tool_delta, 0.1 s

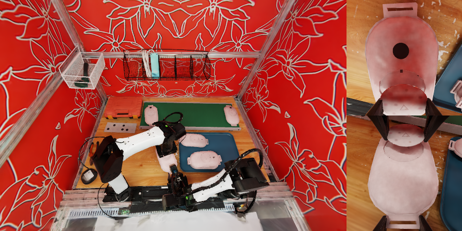R 14 800 237, -32 50 80, 92 -2 38, 37. L -23 749 331, -2 100 5, 94 0 35, 49. Camera 856, 2 78 63, 100 -2 0

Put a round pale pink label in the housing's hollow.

R500500500500500500487 L501498497500502497493
